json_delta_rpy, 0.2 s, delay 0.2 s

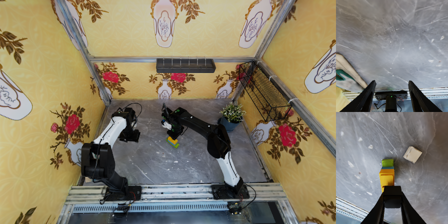R 315 1 88, 2 2 -100, 74 -67 0, 31. L 271 276 117, -1 0 -100, -9 -100 1, 67. Camera -133 58 885, 64 -1 -77, -2 -100 0

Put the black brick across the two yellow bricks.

{"right": {"position": {"x": -1.5, "y": 2.8, "z": -2.9}, "grip": 0.00}}
